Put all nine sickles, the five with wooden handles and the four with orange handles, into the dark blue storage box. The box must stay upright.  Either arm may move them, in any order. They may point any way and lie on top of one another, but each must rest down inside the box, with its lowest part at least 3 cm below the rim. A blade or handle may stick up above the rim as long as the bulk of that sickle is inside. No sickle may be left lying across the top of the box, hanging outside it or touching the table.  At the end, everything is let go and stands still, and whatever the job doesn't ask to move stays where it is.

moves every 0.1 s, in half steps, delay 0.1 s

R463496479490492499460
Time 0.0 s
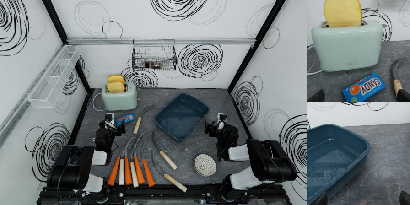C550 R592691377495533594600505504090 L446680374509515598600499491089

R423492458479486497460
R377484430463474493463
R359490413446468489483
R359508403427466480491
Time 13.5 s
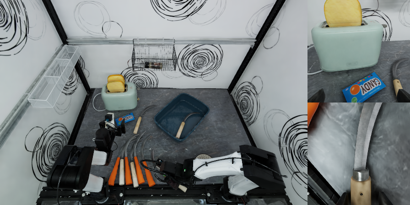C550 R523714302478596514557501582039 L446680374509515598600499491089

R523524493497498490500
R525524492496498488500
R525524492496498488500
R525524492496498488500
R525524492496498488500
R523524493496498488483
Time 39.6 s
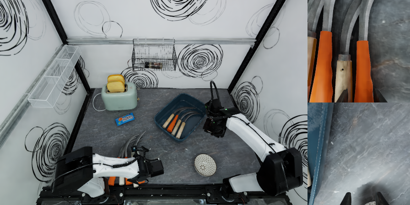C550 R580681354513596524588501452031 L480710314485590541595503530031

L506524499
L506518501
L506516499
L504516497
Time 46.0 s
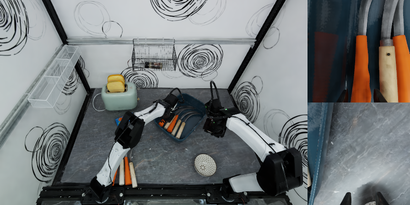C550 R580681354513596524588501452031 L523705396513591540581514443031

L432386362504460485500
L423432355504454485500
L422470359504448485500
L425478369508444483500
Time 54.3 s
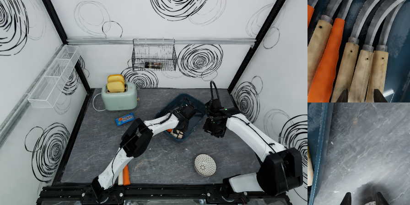C550 R580681354513596524588501452031 L543705377518590541596493473031

L404370421507486493500
L380408406509480495500
L380446408511476494500
L387470413513474494500
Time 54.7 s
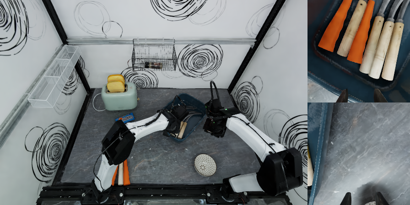C550 R580681354513596524588501452031 L521690361511591541598497481031

L387478417515472494500
L390470420517470492500
L388468423519470489500
L386470421519470491500
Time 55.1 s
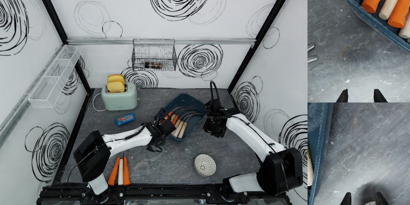C550 R580681354513596524588501452031 L500691344503590544600500493031

L379478418515468494500
L375484413514470498500
L368492409510470501500
L368518411508472503500
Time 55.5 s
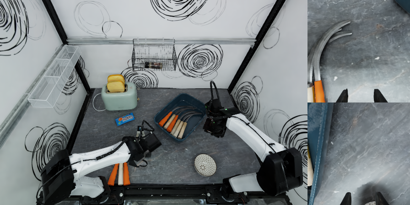C550 R580681354513596524588501452031 L483689331499587549600499504031

L371544415506472503500
L407572444505476503500
L445584471504480501500
L483574496506486497500
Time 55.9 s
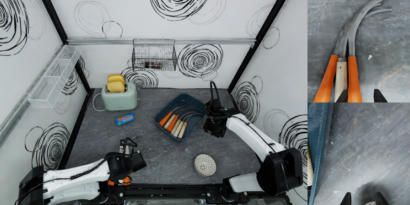C550 R580681354513596524588501452031 L464698318492586550599502513031

L507562507507492493500
L522542513508494487500
L524530515510496484500
L524520513510498486500
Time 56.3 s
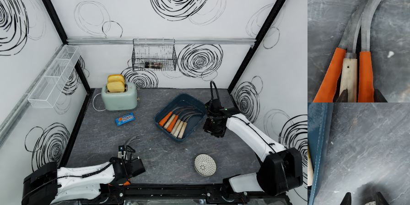C550 R580681354513596524588501452031 L462709317487585551598505518031

L515526504503498490500
L508526499499500494500
L510520501499500492500
L512514498501500492500
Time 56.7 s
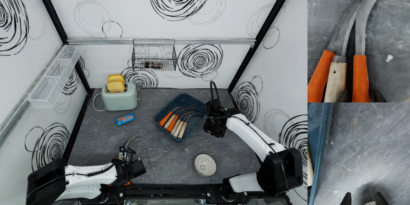C550 R580681354513596524588501452031 L462713318487585552598504518031

L512514498501500492500
L510512497499500492500
L507512495499500494500
L503512492
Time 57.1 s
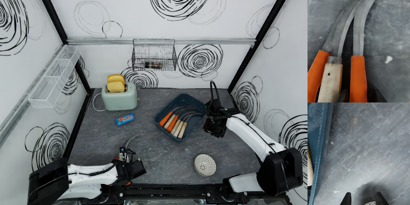C550 R580681354513596524588501452031 L463714318488584553598502519031

L503512490
L503510492495500495500
L503510490495500497500
L503510490494502497500
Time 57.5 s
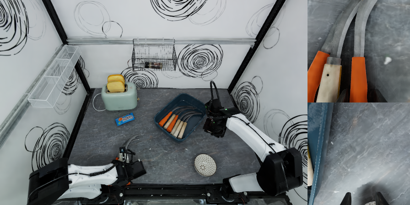C550 R580681354513596524588501452031 L463714319489583554598501519031

L503510490494502497500
L503510490494502497500
L503510490494502497500
L503510490494502497500
L503510490494502497500
L503510490494502497500
L503510490494502497500
L503510492494502497490
L503512492494500497490
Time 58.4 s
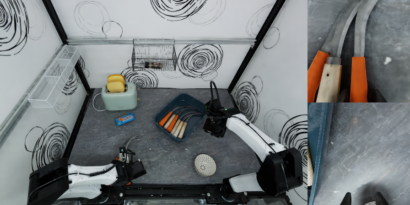C550 R580681354513596524588501452031 L463714319489583554598501519027

L505510493494502497473
L507510493494502497475
L518478501493502495476
L528446510493502495476
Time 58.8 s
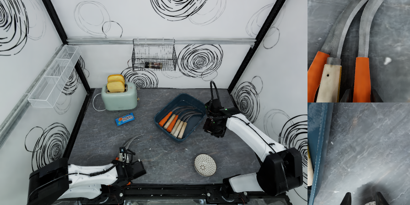C550 R580681354513596524588501452031 L463714319489583554598501519024

L547398530493506495490
L561364544497512496490
L577364562498518498490
L585384571497524505490
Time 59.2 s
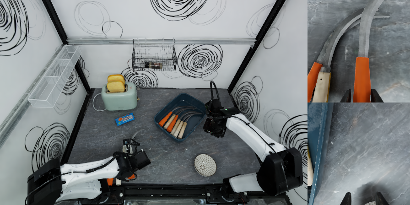C550 R580681354513596524588501452031 L473696326494583555598496517024

L596428583495528509490
L612456595495532507490
L626474606498534500490
L639476616501534494490
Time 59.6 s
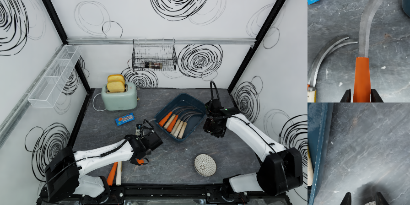C550 R580681354513596524588501452031 L485689338491585552600505508024

L648476621505534489490
L653474624507536489490
L653474624506534487490
L651474624507534489490
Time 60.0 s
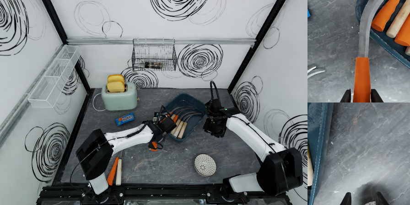C550 R580681354513596524588501452031 L505689357498586551600506494024

L646478623507532489490
L644482621507530491490
L630514607503528494490
L617544597501526494490
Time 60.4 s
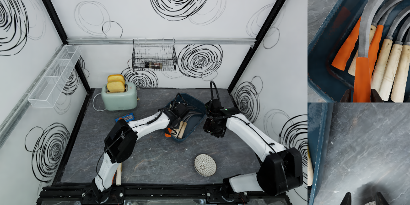C550 R580681354513596524588501452031 L528689377507584554598504481024

L575574560499518496490
L541586531499512496490
L522562513501508494490
L524538515505506489490
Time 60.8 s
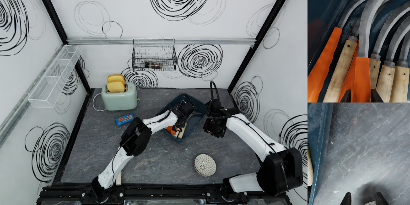C550 R580681354513596524588501452031 L537706385508586550596507473024

L527520520508504487490
L525516519506504487490
L520518515504504487490
L518520512505502489490
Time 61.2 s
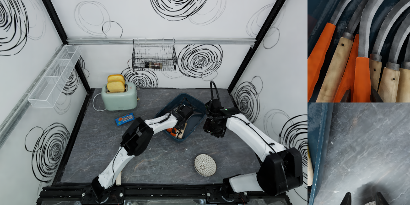C550 R580681354513596524588501452031 L539708386511585552596505472024

L511528509503502492490
L505536503
L500544498
L495552493
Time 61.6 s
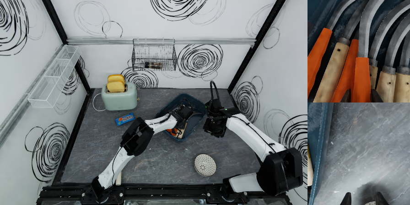C550 R580681354513596524588501452031 L540708387513583554596503472024

L493558491
L490566487494502501490
L490566487492502503490
L488566486491502505490
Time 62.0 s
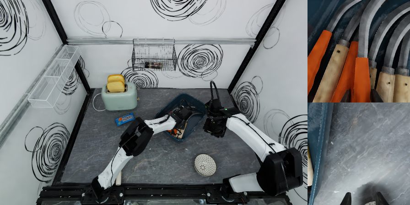C550 R580681354513596524588501452031 L540708387516581557596501472024

L486568484489502506490
L486568484487502508490
L483568482487502508490
L483566482487502508490
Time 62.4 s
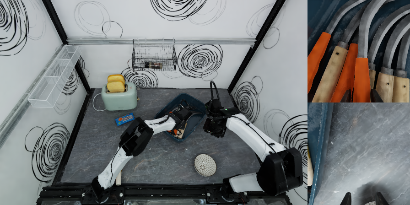C550 R580681354513596524588501452031 L541708388517580558596500472024

L483568482487502508490
L483568482487502508490
L490536489487502510514
L497506496485502510507
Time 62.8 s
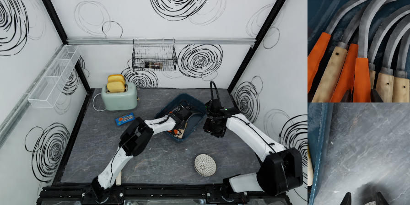C550 R580681354513596524588501452031 L541708388517580558596499472024

L497474496487502508506
L497438496491502505500
L477390479492498501500
L461348465494496497500
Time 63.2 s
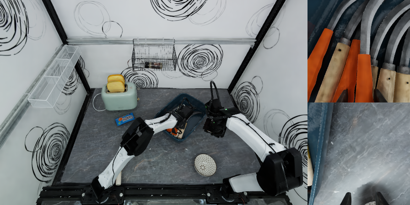C550 R580681354513596524588501452031 L539707386512584553596505472031

L422356430491490495500
L394372408493486491500
L369422387489484491500
L367462385487482492500
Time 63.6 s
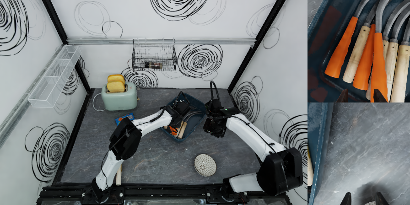C550 R580681354513596524588501452031 L526691375507587549597506475031

L371484389485480492500
L378486390486478490500
L380480392488476488500
L378478390486476486500
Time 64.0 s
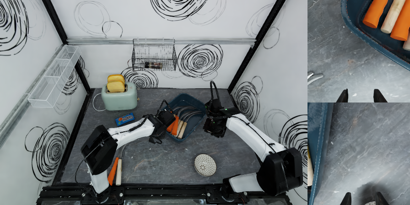C550 R580681354513596524588501452031 L499690352499592540599507485031

L375482388486476488500
L373488385484476488500
L372496381482478490500
L370500377481478493500
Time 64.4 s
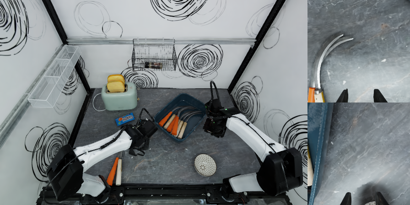C550 R580681354513596524588501452031 L480689337498594535600504495031

L376524380481480493500
L380552381481482495500
L420582416483488496500
L461596449487494496500
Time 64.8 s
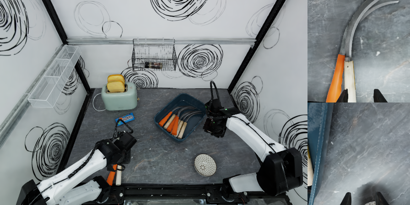C550 R580681354513596524588501452031 L458694319496596529600502507031

L498584484493500493500
L517568504501502490500
L527542518506502487500
L527532520508502485500
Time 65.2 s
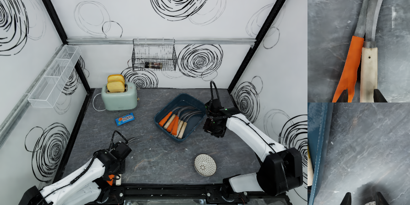C550 R580681354513596524588501452031 L452708312492598520599506509031

L525524519508502487500
L520522513507502489500
L518516512505502489500
L518514512505502489500
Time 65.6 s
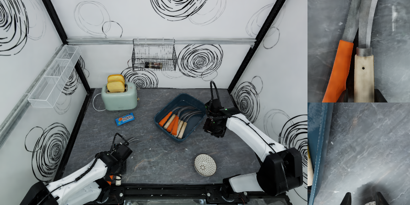C550 R580681354513596524588501452031 L453713313494597522600504509031

L516512510505502491500
L515512506505502491500
L513510504503502492500
L510510501503502494500
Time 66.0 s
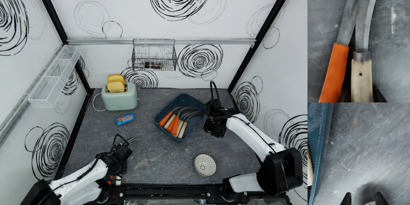C550 R580681354513596524588501452031 L454714314495597523600503509031

L508510499501502494500
L508510497499502494500
L506510497
L507510495
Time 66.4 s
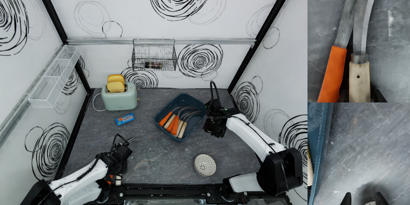C550 R580681354513596524588501452031 L454714315496597525600502509031

L507510495
L505510495
L505510495
L505510495
L507510495499502496491
L508510497499502496491
L506510497497502496473
L504510497497500496477
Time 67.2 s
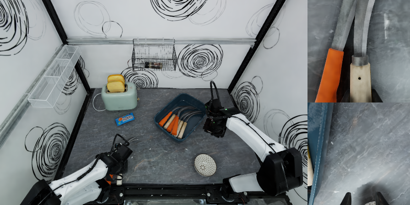C550 R580681354513596524588501452031 L455714316497597526600501509022

L513478504496500499478
L522446513496502499478
L545396534499506496478
L562358552505508491490
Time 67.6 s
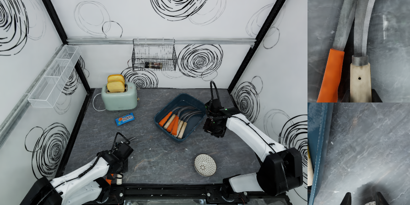C550 R580681354513596524588501452031 L456709317495597522600503508022

L582360569507512491490
L591380576505514493490
L605424586503518495490
L617454599505520495490
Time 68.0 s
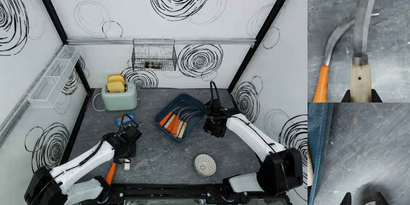C550 R580681354513596524588501452031 L469691330500596527600499503022

L627472612511522490490
L639474624514522486490
L646474631518524481490
L652474632520526481490
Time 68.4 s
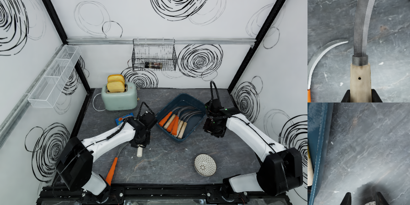C550 R580681354513596524588501452031 L489689349501596527600501493022

L653474630517526479490
L653474630517526479490
L653474628515526480490
L651476624514526482490
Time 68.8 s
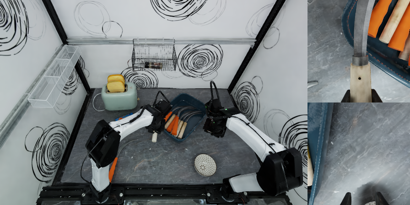C550 R580681354513596524588501452031 L510689370509594533598497483022

L646496617510524484490
L636520606508522487490
L594554564503516492490
L556576528499512494490
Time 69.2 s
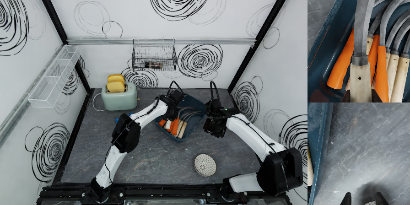C550 R580681354513596524588501452031 L530694390516591537596493474022

L529564502499510494490
L529542506503508490490
L532526510506506487490
L532516514508504487490
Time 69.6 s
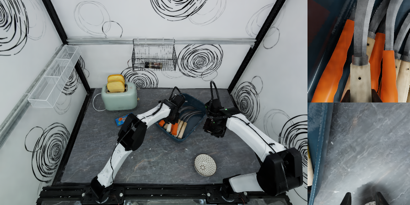C550 R580681354513596524588501452031 L530704389514593533596495473022

L530516510507504489490
L528516510505504489490
L525520507505504489504
L523528503505504491500
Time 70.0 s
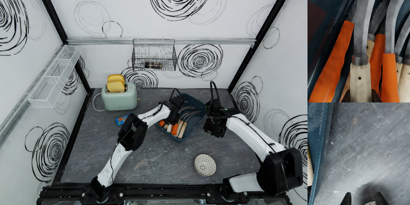C550 R580681354513596524588501452031 L531706389516593534596494473022

L518536499505504491500
L514536496503504492500
L511538490501504494500
L506546487497504496500
